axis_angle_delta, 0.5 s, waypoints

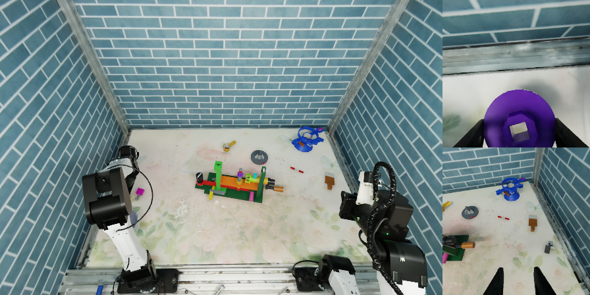R 186 -342 291, 84 -16 -53, -19 -98 0, 32. L 342 488 43, 2 50 -86, 100 -6 -1, 72. Camera -126 62 903, 64 -1 -77, -1 -100 1

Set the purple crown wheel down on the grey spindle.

right position: 0.0 0.0 0.0
left position: 1.6 -14.6 10.5; rotation: -0.08 0.02 -1.00 36.2; gripper: 5.7
